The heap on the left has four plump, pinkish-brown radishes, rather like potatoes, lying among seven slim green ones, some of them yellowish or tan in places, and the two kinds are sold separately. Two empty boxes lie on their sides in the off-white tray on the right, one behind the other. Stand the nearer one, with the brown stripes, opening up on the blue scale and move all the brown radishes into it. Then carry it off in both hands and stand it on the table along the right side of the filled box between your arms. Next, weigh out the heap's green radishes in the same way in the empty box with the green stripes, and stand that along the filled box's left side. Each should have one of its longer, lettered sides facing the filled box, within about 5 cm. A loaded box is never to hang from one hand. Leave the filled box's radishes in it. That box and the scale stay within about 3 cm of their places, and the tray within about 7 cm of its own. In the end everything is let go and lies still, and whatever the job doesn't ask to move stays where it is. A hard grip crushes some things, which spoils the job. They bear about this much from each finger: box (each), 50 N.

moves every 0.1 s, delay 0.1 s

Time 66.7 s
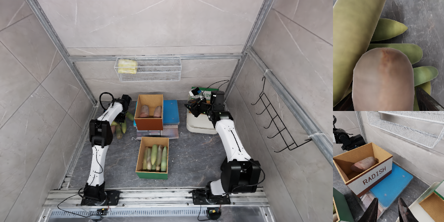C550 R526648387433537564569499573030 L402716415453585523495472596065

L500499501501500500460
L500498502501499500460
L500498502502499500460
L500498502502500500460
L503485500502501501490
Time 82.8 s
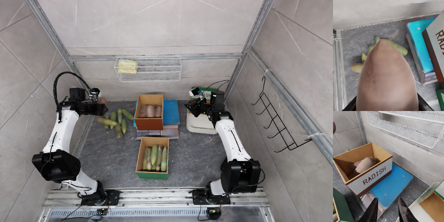C550 R526648387433537564569499573030 L399661389516578560598495481061

L495460507514497502490
L496460508515498502490
L496461508514499502490
L497467507513499502490
L498478506509500502490
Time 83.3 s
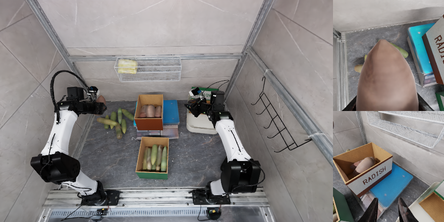C550 R526648387433537564569499573030 L398653390514573567598498482061

L499493505504500501490
L499503504
L499506502
L499507502
L500507502
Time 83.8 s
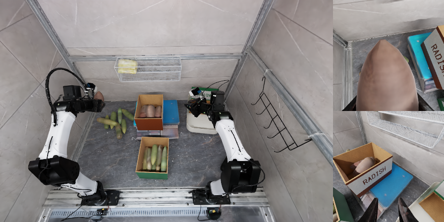C550 R526648387433537564569499573030 L398649390513570570598500483061

L500507502
L500506502
L500506501
L500506501
L500504500
L500502500
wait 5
L511502502
L521502504500500499490
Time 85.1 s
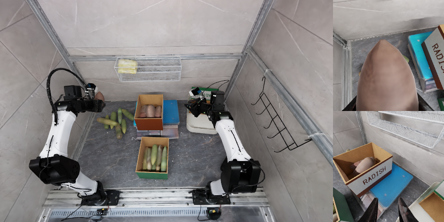C550 R526648387433537564569499573030 L398651391513571570598499483061

L536503508501499498490
L546503511502499497490
L553505514502497496490
L556504517502496495490
L557504520503494495490
